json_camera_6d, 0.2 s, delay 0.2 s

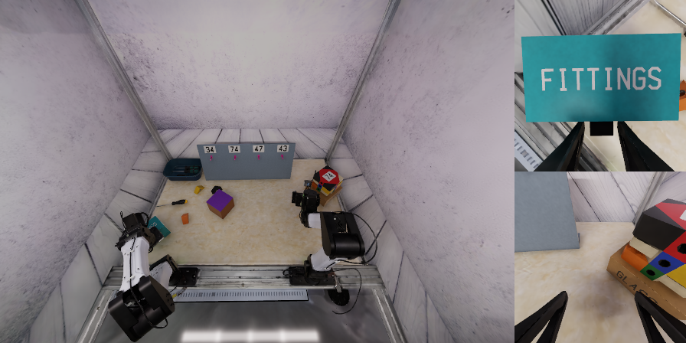R 266 125 954, 15 -35 92, 99 5 -14, 87. L -495 330 795, -31 42 85, 64 -58 51, 42. Camera 893, 0 -66 -75
{"right": {"position": [0.266, 0.125, 0.954], "rotation": [-0.004, -0.934, -0.356, 0.988, 0.051, -0.144], "gripper": 0.087}, "left": {"position": [-0.495, 0.330, 0.795], "rotation": [-0.705, -0.703, 0.087, 0.637, -0.575, 0.514], "gripper": 0.042}}

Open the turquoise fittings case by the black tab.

{"right": {"position": [0.266, 0.125, 0.954], "rotation": [-0.004, -0.934, -0.356, 0.988, 0.051, -0.144], "gripper": 0.087}, "left": {"position": [-0.498, 0.327, 0.796], "rotation": [-0.703, -0.708, 0.071, 0.632, -0.576, 0.518], "gripper": 0.042}}
